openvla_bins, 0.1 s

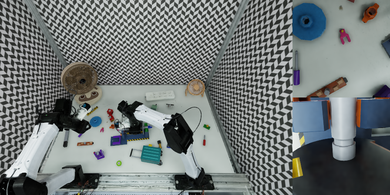R -73 194 856, -5 55 83, -10 -83 54, 72. L -342 158 764, 18 29 94, 90 33 -27, 44. Camera 871, -1 -64 -77

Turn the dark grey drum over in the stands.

128 130 130 128 129 127 157 128 128 128 128 128 128 120
